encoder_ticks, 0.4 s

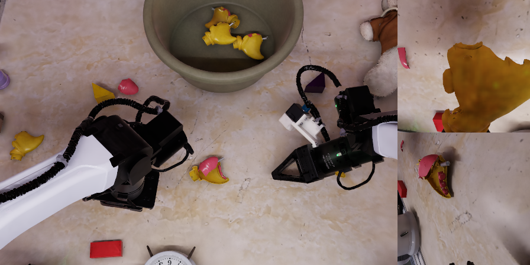R joints 10 103 47 -33 -55 -13, 244 -123 48, -13 80 -58, 33 -52 -79, 11. L joints -44 89 61 -69 -10 -39, 184 167 93, 1 21 -98, -11 -97 -21, 22. Camera -7 -1 850, 39 4 -92, 2 -100 -4
2158,3220,2584,1675,1426,1902,11,1548,3060,2742,1259,1934,1608,22

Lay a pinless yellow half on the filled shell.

2158,3220,2584,1675,1426,1902,10,1405,3244,2977,1213,1850,1949,16
